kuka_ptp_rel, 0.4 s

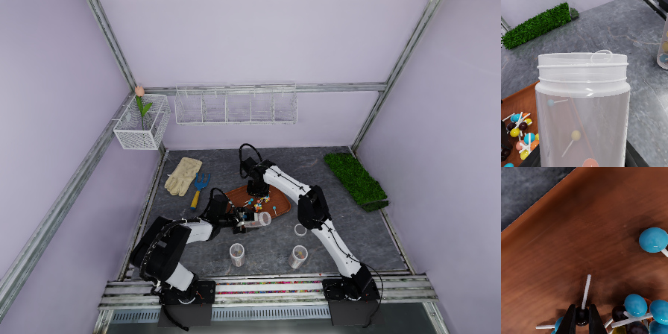R joints 40 149 137 -70 0 49, 407 38 19, 11 9 -99, -17 -98 -11, 13. L joints -25 88 27 24 49 50, 246 48 82, 16 -90 -40, -95 -3 -31, 55. Camera -130 74 894, 64 -1 -77, -2 -100 0

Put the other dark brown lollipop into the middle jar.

R: PTP_REL {A1 1.00, A2 -20.69, A3 -25.14, A4 14.51, A5 -3.39, A6 11.17}
R: GRIP(7.0)
L: GRIP(40.3)
